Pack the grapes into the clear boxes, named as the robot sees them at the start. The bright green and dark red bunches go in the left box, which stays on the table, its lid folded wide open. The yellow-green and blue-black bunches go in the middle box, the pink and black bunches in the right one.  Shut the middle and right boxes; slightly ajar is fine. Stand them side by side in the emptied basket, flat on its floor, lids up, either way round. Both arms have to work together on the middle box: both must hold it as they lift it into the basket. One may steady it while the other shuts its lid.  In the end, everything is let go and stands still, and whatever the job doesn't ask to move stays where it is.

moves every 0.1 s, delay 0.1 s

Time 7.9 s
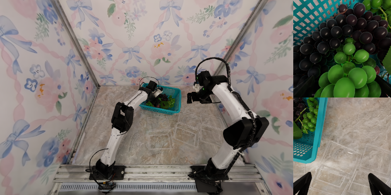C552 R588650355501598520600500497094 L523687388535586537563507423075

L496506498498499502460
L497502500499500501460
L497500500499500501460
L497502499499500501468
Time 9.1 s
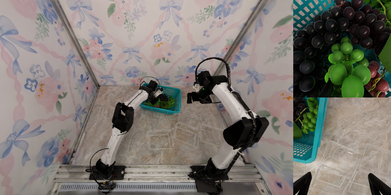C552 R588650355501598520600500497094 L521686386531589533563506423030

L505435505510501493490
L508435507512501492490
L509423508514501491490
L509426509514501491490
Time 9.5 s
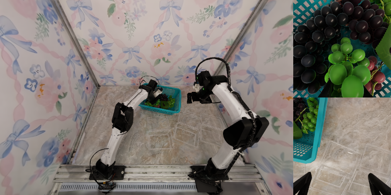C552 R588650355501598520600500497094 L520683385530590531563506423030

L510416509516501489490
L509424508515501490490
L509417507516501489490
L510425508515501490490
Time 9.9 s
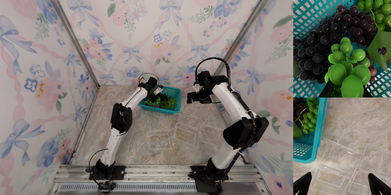C552 R588650355501598520600500497094 L520676385531589534564507423030

L509432508514501490490
R489504509502503500493 L509426500514502490490
R478508518503506500493 L509418492515504489490
R480508517503506500500 L510421493515504489490
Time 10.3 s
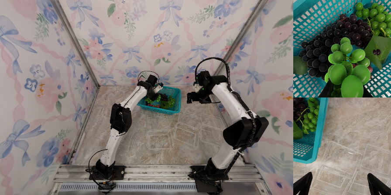C552 R585650357500598521600500497087 L520669385533587537564508423029

R490506512502506499500 L510430496514504489490
R494505512503508499500 L511436495513504490490
R488505518505510498493 L512450481509508490490
R480509525506512498493 L513454466508511490490
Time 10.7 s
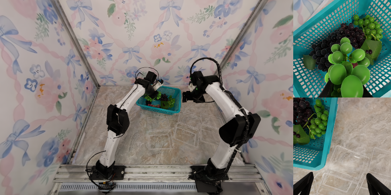C552 R579652360501597523600501493084 L519661383536585540564509423029

R473513528506512497500 L516452456508514489490
R483510520504510498500 L520446472512512488490
R486508521505511498492 L522446475513512487490
R486506522506513498492 L520452472512512487490
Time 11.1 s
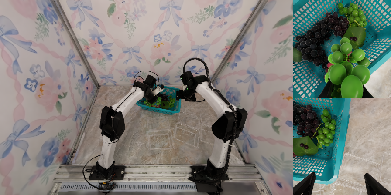C552 R570657367503597526599500487077 L520660370540586533557505418029

R480507527507514497500 L517459461509514488490
R484508520505510497500 L518457472510512488490
R484510519504510497493 L520455473511512486490
R486510520504512497493 L519459471511512485490
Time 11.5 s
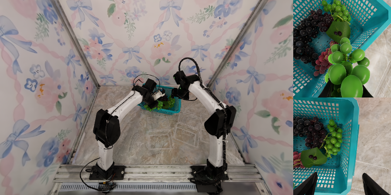C552 R563658373506595530598500480072 L520660359543586527550502414029

R481510525505514497500 L518464461510514486490
R487510515503511497500 L518461472510512486490
R497509503500508496500 L520463472511513485490
R509505496498506496500 L519468470511513484490
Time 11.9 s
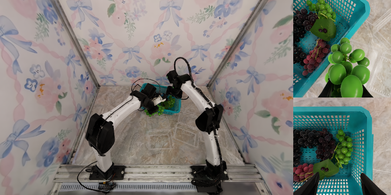C552 R555661381508593535596502472067 L521660348548585523543500410029

R511501497499505496500 L518473461510514484490
R511501499500504497500 L520467472510512484490
R510501499500503497500 L522465474512512482490
R508501499500503497500 L521469473512513481490
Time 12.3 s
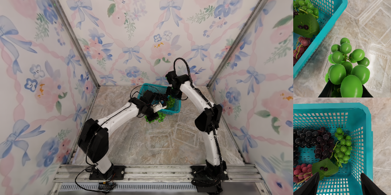C552 R556661380511593535595500470067 L522663336554582517534497406029

R506501498 L519475463511514481490
R505501498 L520470473511512483490
R503502498 L521468474511512482490
R502501499 L521469473512513480490
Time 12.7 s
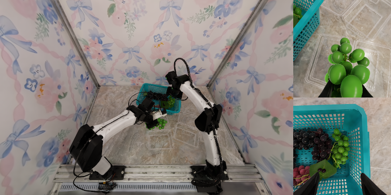C552 R557662380514593534595498468067 L522666325560579512526496404029

L519474466511514481490
R500498500 L519472472510512482490
R500497500 L521469479510511482490
R500498500 L520469483510510482490
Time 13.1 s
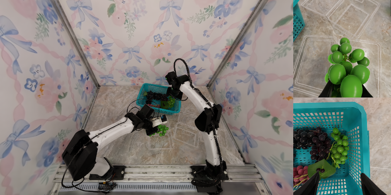C552 R557662380514593534595497468067 L523669315565576507517495402029

R500498500 L518470482510510483490
R500498500 L517470483509509483490
R500498500 L517468487509508484490
R500498500 L517468490509508484490
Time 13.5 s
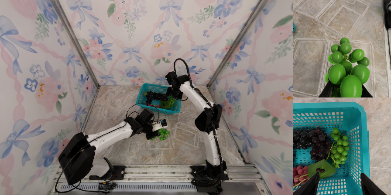C552 R557662380514593534595497468067 L524671309568573505512495401029

R500498500 L517468491509507485490
R500498500 L515469490508507485490
R500498500 L515469490508507485490
R499497501 L515469491508507485490
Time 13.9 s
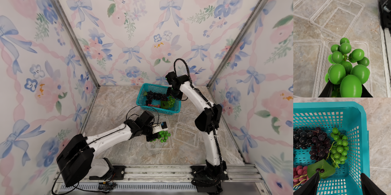C552 R557662380514593533595497468067 L524672306569572503509495401029

R499497501 L515468493508506486490
R499497500 L514467496508505486490
R499497501 L514466498507505486490
R499497501 L513467499507504487490
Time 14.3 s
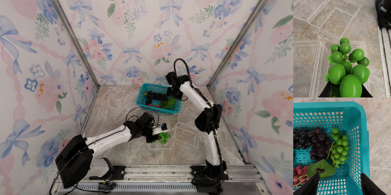C552 R557663380514593533595497468067 L525672305570571503508496400029

R499497501 L513468499507504487490
R499497501 L513468499507504487490
L512471499507504489490
L509480499505503492490
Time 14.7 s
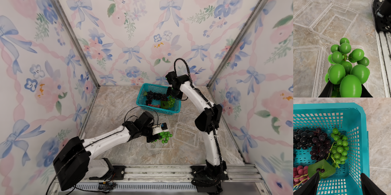C552 R557662380514593534595498468067 L526667305575567504506498400029

L505491500502502496490
L503497501
hold
hold
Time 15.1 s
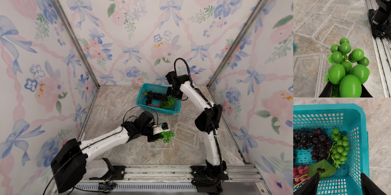C552 R557661380514593534595498468067 L528664304578562503504501400029

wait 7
R499516502498500500500 L500513501
R499531505 L500525501
R499539506497500500500 L500532500
R499548506497500500500 L498537498
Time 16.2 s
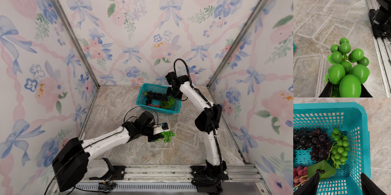C552 R557667380515594532595496468067 L529668305578562503503500400028

R498548509 L499532499
R498548509 L500525501
R498548508500499501500 L501524501
R498546509 L500525501
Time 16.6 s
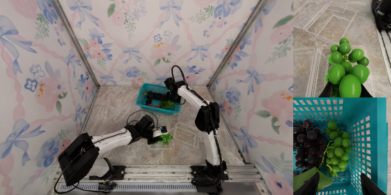C552 R558678380515594530594495467067 L528677304578563503503500400028

R498545508 L499525500
R499544506 L499524500
R499538505 L499518500
R499535503 L499515500
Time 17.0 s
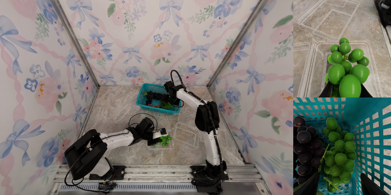C552 R558686381514594532594497467067 L529683304578563503503500400028

R500531502 L498511500
R500528501 L498511499
R501526499497499499500 L497509498
R501524498497499499500 L496509497
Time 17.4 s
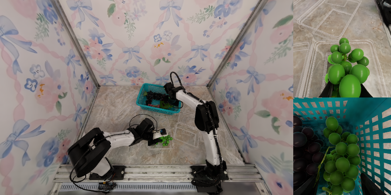C552 R557689383514593534594498467067 L529685305579561504503501400028

R501523497496499499500 L495508497
R501523497496499499500 L495508497
R501522497496499499500 L495509497
R501522497496499499500 L495509496
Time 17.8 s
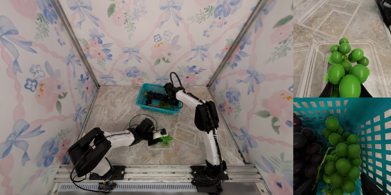C552 R557690383514593533594498467067 L529685305579561504503502400028

R501518497497499499460 L496508498499499502540
R501512497498499499460 L498505501500499501540
R501507498499499499460 L499501503500499500540
R502505498499500499469 L499502503500499501511
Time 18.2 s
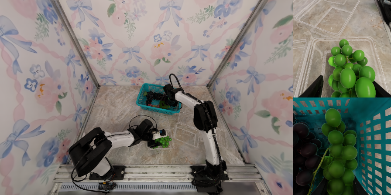C552 R557694383514594532595497468028 L529686305579562503503501400070

R501488498499500499474 L499491501500499501510
R501472498499500499476 L499480501500499501506
R500449498502500500476 L499461500500499501510
R500428499506500502476 L500443502501499500508
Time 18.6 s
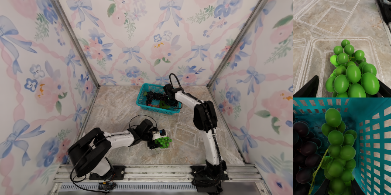C552 R557691382514594530595496468026 L528684304578562503503501400083

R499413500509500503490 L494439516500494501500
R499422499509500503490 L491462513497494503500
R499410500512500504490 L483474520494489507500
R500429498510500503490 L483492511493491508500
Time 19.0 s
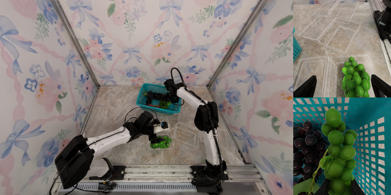C552 R557677383513593534595499468025 L529666310580559508507504400087

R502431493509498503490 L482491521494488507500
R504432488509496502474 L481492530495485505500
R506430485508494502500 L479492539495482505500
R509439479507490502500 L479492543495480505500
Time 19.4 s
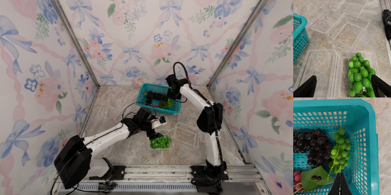C552 R557667382511592537595500470000 L525664316577563514517501401087

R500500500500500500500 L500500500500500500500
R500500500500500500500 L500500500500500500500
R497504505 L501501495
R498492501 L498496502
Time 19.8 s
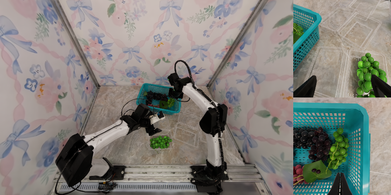C552 R558665380510592537597499474000 L524664321575564518523500403087

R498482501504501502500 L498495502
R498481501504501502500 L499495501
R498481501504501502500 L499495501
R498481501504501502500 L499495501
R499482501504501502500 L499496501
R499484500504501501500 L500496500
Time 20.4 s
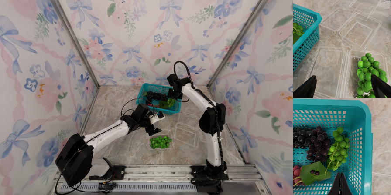C552 R558666381511593536597499474000 L523664322575564518524500403087

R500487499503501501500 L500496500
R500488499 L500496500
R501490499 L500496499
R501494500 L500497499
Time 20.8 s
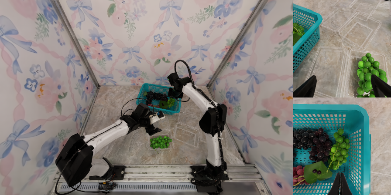C552 R558663381510592538596501473000 L523663322575563519524500403087

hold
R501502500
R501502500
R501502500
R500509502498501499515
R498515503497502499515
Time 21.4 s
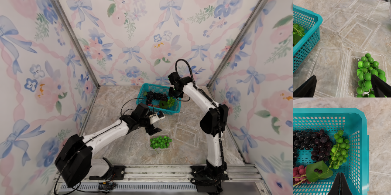C552 R558661380510591539596502473003 L523663322575563519524501403087

R497522504496502498528
R496532505495503498517
R495541504493503497524
R494543504492503497516
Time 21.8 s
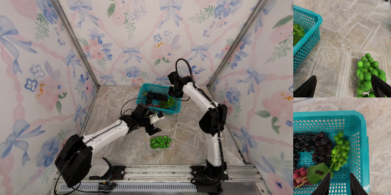C552 R558662382511591539595502470034 L523663322575563519524501403087

R493540504493503497524
R493537504494503497516
R495545501495502498508
R497550500495501498500
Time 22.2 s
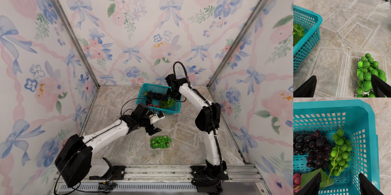C552 R557671383513593535594499466061 L523663322575563519524501403087

R498549499496500498500
R498545501
R497541504
R497539504
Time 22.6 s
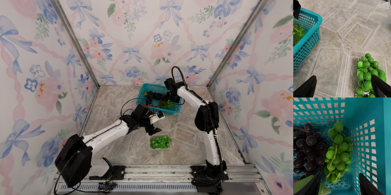C552 R558680382515594532594497466061 L523663322575563519524501403087

R497535503
R498534502
R499534500
R499532500
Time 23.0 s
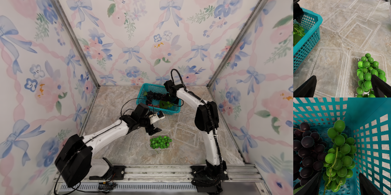C552 R557684383514593534594498466061 L523663322575563519524501403087

R500532499497499499500
R500532499497499499500
R500532498496499498500
R500530497496499498500
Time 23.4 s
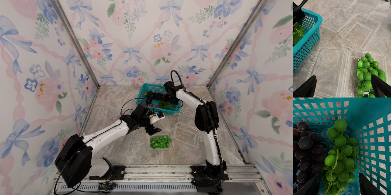C552 R557687384514593535594499466061 L523663322575563519524501403087

R500529498496499498500
R501528497496499498500
R501528496496499498500
R501528496496499498500
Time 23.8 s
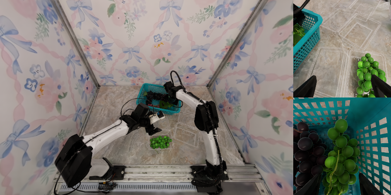C552 R557687384514593535594499466061 L523663322575563519524501403087

R501527496495499498500
R501525496496499498460
R501523496496499499460
R501516496497499499460
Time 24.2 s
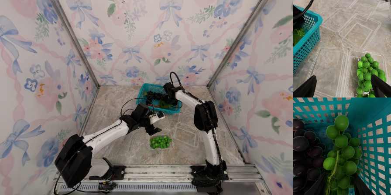C552 R557690384515593534594497466024 L523663322575563519524501403087

R499513497497499500477
R499512497497499500486
R499512496497499500488
R499511496497499500488
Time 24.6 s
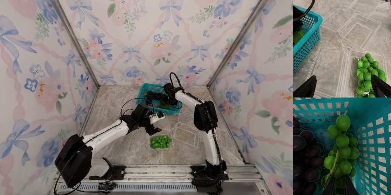C552 R557691384515593535594497466013 L523663322575563519524501403087

R500511496497500500488
R500511496497500500490
R500511496497500500490
R500511496497499500490
R500511496497499500490
R500511496497500500490
R499511496497500500490
R500511496497500500490
R500511496497499500490
R500501496497499500490 L494498515499494501500
R499492496497500500490 L488497529498489502500
R499487496497500500490 L485497535497486503500
R499478496497500500490 L482502538495483504500
R498469495 L480508537493482506500
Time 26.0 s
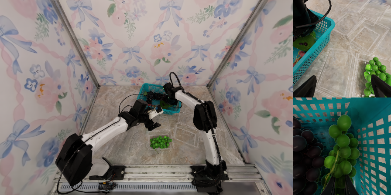C552 R557690384515593533594496466013 L521658331574562527534502406087

R498466495 L480509534492483506500
R498456497502500502490 L480508537492482506500
R498449497504500502490 L480508538492481505500
R498449497505500503490 L482509534493483505500
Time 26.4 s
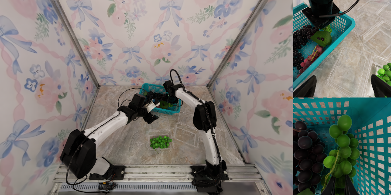C552 R557685384516594531594495466013 L517657342568565535547499412087

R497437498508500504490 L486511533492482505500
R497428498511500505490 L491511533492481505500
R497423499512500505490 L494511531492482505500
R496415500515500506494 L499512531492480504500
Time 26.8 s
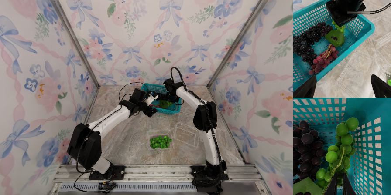C552 R557677383515593533594496466000 L515655354559568544562497421087

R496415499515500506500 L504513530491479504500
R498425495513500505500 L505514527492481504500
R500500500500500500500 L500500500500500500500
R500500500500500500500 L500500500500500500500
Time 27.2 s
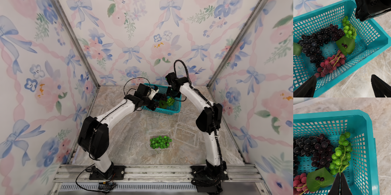C552 R556664385512590541594503467000 L517655363552570549572495430087

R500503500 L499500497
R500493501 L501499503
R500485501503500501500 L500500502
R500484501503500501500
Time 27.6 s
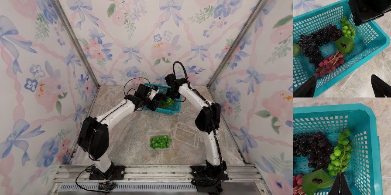C552 R556668384513591538594501467000 L517655362553570548571495430087

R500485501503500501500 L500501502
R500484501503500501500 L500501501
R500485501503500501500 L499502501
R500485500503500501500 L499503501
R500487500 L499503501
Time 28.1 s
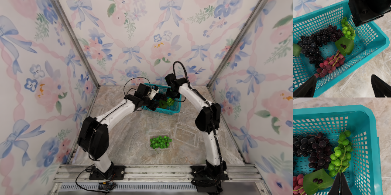C552 R556668385512591539594501467000 L517654362553569549571495430087

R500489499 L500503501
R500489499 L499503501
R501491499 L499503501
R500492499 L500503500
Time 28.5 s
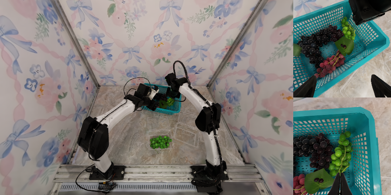C552 R556666385512591540594502467000 L517654362553569549571495430087

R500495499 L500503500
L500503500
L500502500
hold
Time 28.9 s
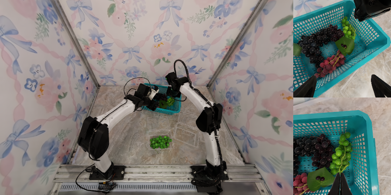C552 R556664385512591541594503467000 L517655362553570549571495430087

hold
hold
R500509500499503500516
R499516501497505500516
R498522501496507499528
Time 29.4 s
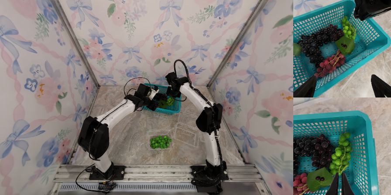C552 R556664385512590541594503466010 L517655362553570549571495430087

R498529501495509499517
R497539501494509498525
R498546499492510498517
R499546499492510498525
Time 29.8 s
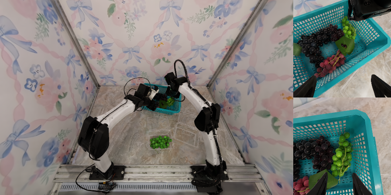C552 R556668385515591539591502459048 L517655362553570549571495430087

R499542500493510498517
R500540500493508498508
R500539499494505498500
R501540498494503498500
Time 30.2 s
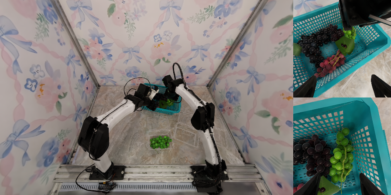C552 R555674386518592535588501453064 L517655362553570549571495430087

R502541497494502498500
R502544498494502497500
R501545499494502498500
R500542501495502498506
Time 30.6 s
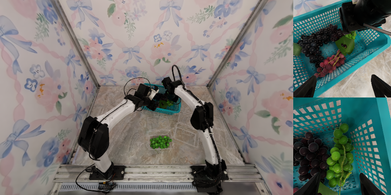C552 R555679385519593532588499452064 L517655362553570549571495430087

R499540500495501498506
R499537501495501498507
R499536501496501498500
R500536501496501498500
